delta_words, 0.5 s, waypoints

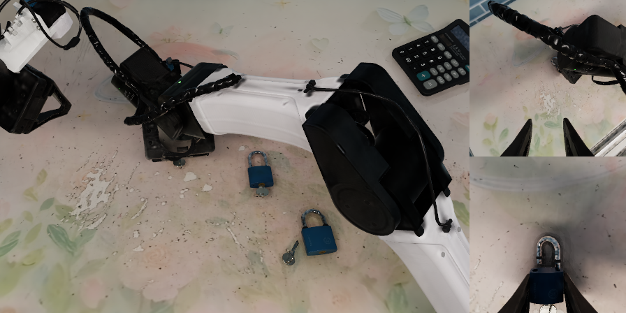R -105 694 488, -16 90 41, 98 9 19, 37. L -232 485 409, 33 83 46, 81 1 -59, 37. Camera 716, -1 83 56, 100 1 0

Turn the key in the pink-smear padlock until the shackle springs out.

R right 27 down 7 near 9 tipnear 1 cw 2 tipright 6 close 37 L away 1 tipaway 0 open 1
